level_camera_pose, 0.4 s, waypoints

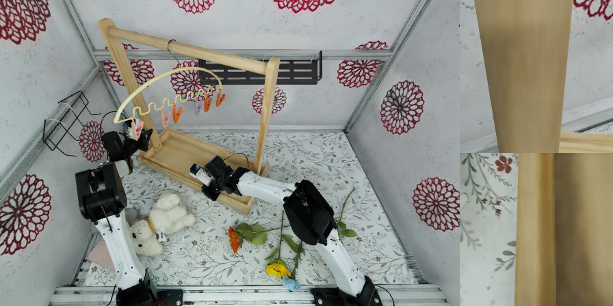R -101 760 441, -54 79 28, 46 0 89, 17. L -366 655 676, 38 10 92, 92 0 -39, 18. Camera 798, 0 77 64, 100 0 0
R475690360446579528546500589017 L409664419538510592592500461018

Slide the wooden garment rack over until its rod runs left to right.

R518689362439579506511501599000 L435662397501512599600501499000
